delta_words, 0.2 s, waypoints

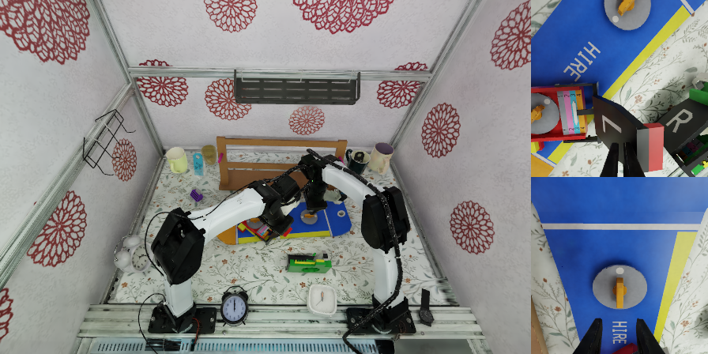R 187 793 507, 0 100 0, 9 0 -100, 31. L 58 748 401, 24 96 12, 72 -10 -68, 6. Camera 876, 1 77 64, 100 -1 0

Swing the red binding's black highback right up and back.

R right 0 open 1 L left 5 down 8 away 8 cw 2 tipleft 2 open 23
